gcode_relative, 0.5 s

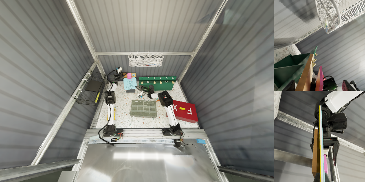R 480 62 172, 25 96 16, -51 -1 86, 4. L 612 175 271, 27 -95 15, -54 -1 84, 61. Camera -147 49 897, 61 1 -79, -1 -100 -2

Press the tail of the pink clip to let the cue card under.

T1 G91 G1 X0.2 Y-0.1 Z0.2 A0.0 B0.0 C0.0 S0.0
T2 G91 G1 X-1.5 Y-0.8 Z2.7 A0.0 B0.0 C0.0 S44.1
